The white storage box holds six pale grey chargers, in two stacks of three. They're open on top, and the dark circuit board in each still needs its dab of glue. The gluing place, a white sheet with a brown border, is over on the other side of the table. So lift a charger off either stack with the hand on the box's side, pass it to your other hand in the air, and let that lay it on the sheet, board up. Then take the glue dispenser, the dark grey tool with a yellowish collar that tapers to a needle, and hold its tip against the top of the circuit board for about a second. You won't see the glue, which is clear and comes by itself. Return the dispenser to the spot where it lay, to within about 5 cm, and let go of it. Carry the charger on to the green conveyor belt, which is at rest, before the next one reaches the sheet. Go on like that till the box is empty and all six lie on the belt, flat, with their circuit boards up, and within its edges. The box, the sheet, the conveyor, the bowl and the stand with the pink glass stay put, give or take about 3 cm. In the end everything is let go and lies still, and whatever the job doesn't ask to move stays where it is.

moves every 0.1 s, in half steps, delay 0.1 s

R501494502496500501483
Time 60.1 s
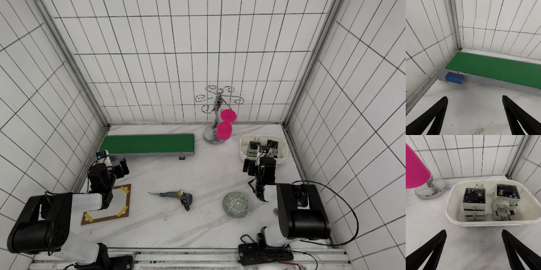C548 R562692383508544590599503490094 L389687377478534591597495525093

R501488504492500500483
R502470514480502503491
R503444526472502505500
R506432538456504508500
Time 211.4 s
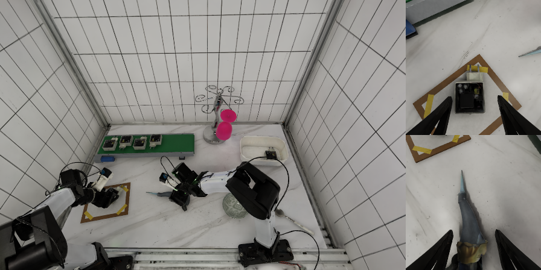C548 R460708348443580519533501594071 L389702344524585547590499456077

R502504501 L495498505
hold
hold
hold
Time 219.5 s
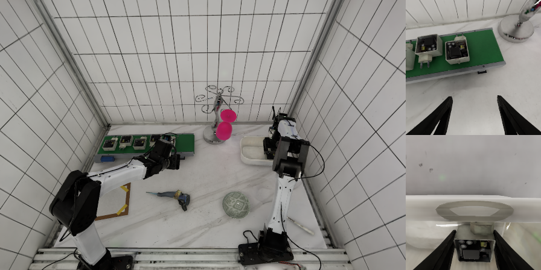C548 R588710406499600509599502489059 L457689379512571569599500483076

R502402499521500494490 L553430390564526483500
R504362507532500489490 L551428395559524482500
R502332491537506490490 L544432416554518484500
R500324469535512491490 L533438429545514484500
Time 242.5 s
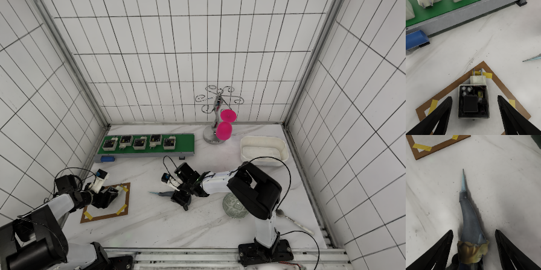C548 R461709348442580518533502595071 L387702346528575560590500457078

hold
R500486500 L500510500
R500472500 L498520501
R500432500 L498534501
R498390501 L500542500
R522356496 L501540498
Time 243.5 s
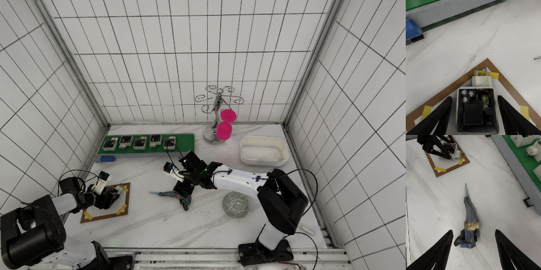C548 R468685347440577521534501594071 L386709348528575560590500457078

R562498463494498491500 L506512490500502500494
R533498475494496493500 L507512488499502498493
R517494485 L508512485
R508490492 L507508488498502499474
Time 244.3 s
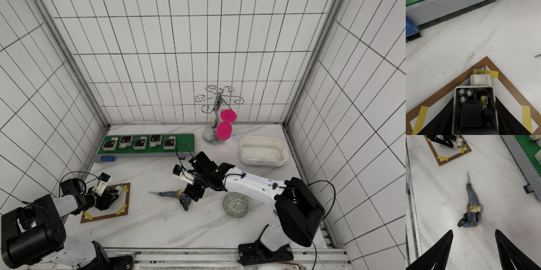C548 R478685343443580518533503594071 L387710347528575560590501457059

R499486498 L501470498
R498488501 L506426500
R499492502 L508384508
R497494503 L536364540504494501490
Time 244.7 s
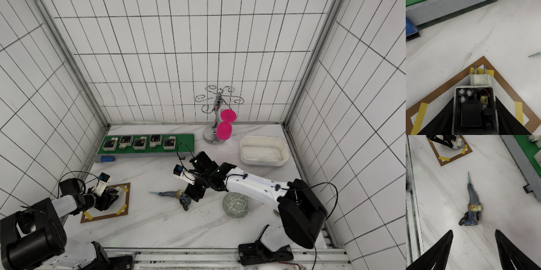C548 R478684342443580517533503595071 L388706346529575559590500456059

R497494503 L568372560501488498490
R497494503 L605422575496480493490
R497496503 L610458586492468492490
R499498502 L604474602495460495490
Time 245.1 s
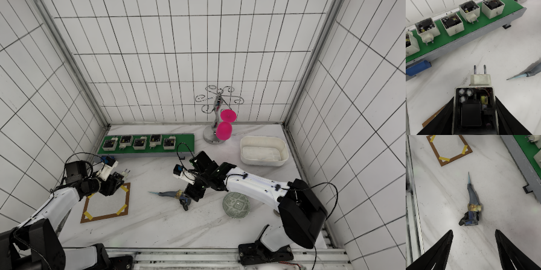C548 R478684342443580517532503595071 L401689355530574561589502454059

L595470622503454497490
L591460637512450499490
L592452643516450500490
L597448644518450499490
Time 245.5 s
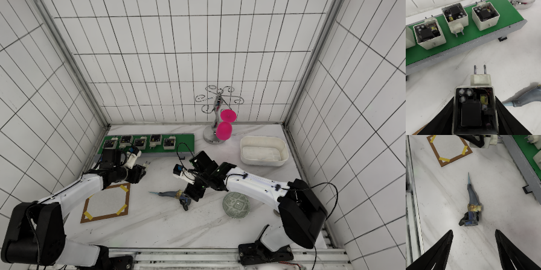C548 R478684342443580517532503595071 L422691368525578557593498463059

L601446643520452499490
L603450636520454497490
L604454632518454497490
L604458625514456498490
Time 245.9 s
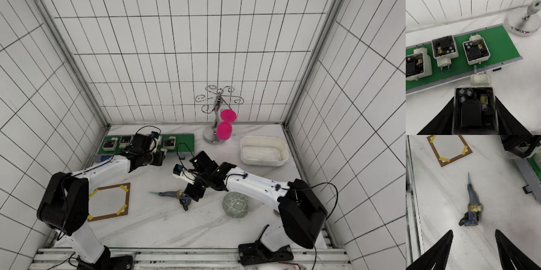C548 R478684342443580517532503595071 L443687388517575563597499476059

L604464617510456499490
L599472606508460500490
L589482594505462503490
L556516564500468506490
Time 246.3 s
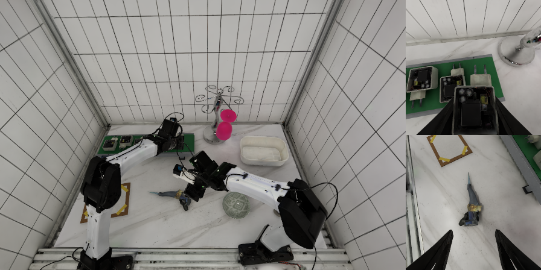C548 R478684342443580517532503595071 L464684408510572568599497489059

L526544536492472510490
L498552507489478513490
L490540501493482512490
L488512501500486508490
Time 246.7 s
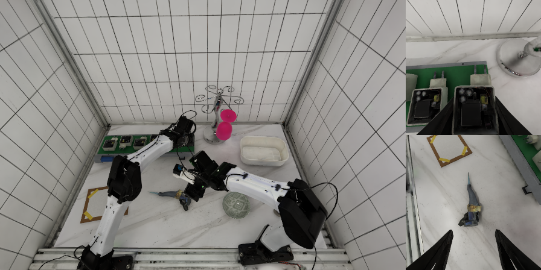C548 R478683342442580518533502595071 L471692414503576565600499496059

L492486508507488504490
L495478512511490503490
L497476511511490503490
L497476511511490503490
L497476511511490503490
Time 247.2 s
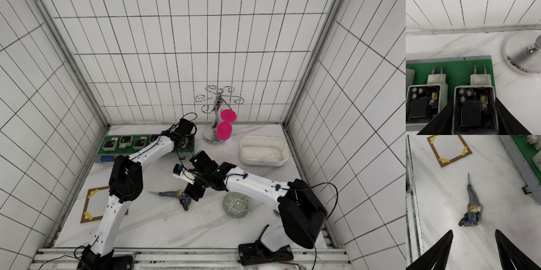C548 R478683342442580518533502595071 L470695413500578563600501498059

L497478511509492502490
L501480510508494500490
L503488505
hold
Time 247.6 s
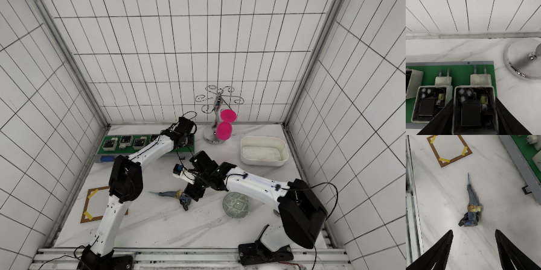C548 R478683342442580518533502595071 L469692415497575566600502502059

L504502499
hold
hold
hold
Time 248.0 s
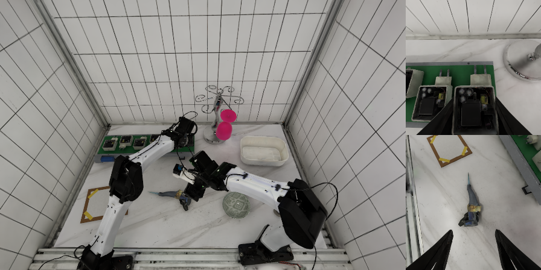C548 R478683342442580518533502595071 L469692415496575566600502503059

hold
hold
L499504498
L499504498
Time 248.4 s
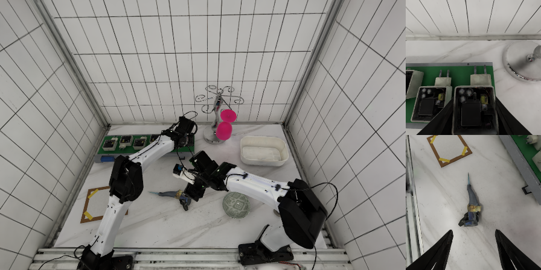C548 R478683342442580518533502595071 L470691415497574567600502503059

L499514498
L502524499498502501490
L502530499
L504530501498504501490
L505526503
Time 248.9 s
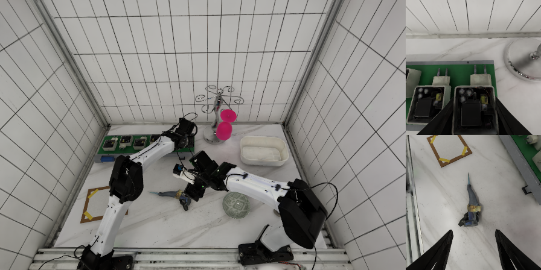C548 R478683342442580518533502595071 L470694415497575566600502503059

L505524503
L504522501498504501514
L504520499498504501509
L502516499496504501507
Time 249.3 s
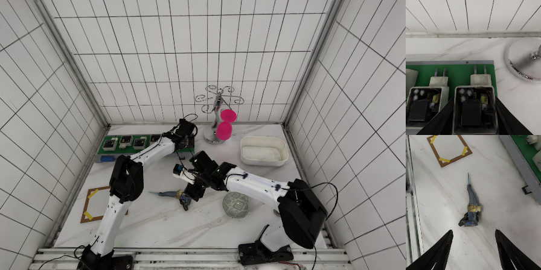C548 R478683342442580518533502595071 L470695415497574567600501503065

L501516498497504503500
L501506496
L501496496498504501500
L501480496500504500500
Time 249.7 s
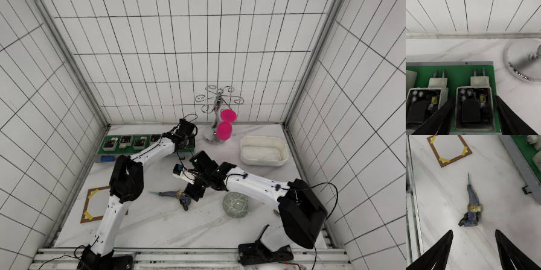C548 R478683342442580518533502595071 L470695416497573568600501502068

L501464496503504497500
L496448486505504497500
L492432479509502495500
L487408468512502493500
L487390466518502491500
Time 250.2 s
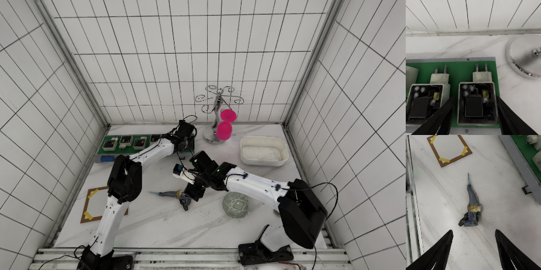C548 R478683342442580518533502595071 L469695413497574567600502502068

L491396473518502491500
L495412483516502491500
L500440494511502495500
L500466494506502498500
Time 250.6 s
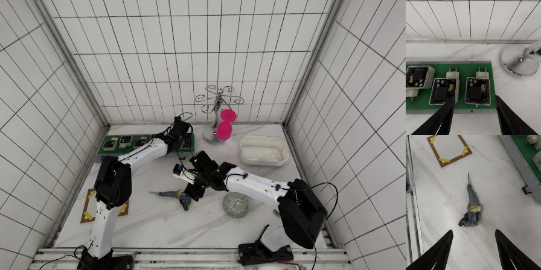C548 R478683342442580518533502595071 L467685409500570571600498502068

L500474494
L500474494
L500472494
L501472496
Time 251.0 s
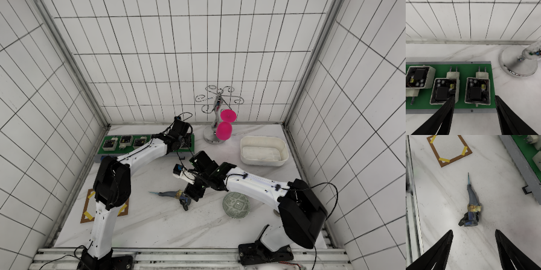C548 R478683342442580518533502595071 L467684409500570572600498501068

L501472496
L499474496
L499484496
L498496499
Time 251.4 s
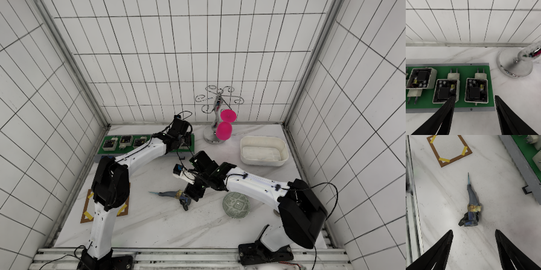C548 R478683342442580518533502595071 L467680409502568573600497501068

L498508499
L498510499
L498510499
L498510499
L498510499
L498510499
L499508498
L500508500
